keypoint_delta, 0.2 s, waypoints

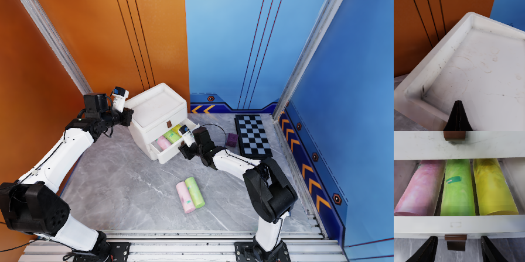R -66 672 479, -59 56 58, 70 1 71, 54. L -296 514 550, 28 49 82, 94 1 -33, 0. Camera 795, -1 76 65, 100 1 0

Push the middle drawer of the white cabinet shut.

R467507532486465518495465521 L500511500501510493492511496
